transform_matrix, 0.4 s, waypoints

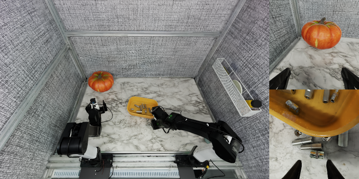R 229 -86 49, 30 22 -93, 31 -94 -12, 44. L 366 350 124, 96 23 -18, 23 -97 0, 92. Camera -109 66 872, 63 0 -78, 0 -100 0
right matrix: 0.902 0.309 0.300 0.229 0.251 -0.943 0.217 -0.086 0.350 -0.120 -0.929 0.049; gripper: 0.044
left matrix: 0.175 0.234 0.956 0.366 0.039 -0.972 0.231 0.350 0.984 -0.003 -0.179 0.124; gripper: 0.092

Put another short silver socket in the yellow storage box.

right matrix: 0.893 0.272 0.359 0.228 0.246 -0.962 0.117 -0.089 0.377 -0.016 -0.926 0.042
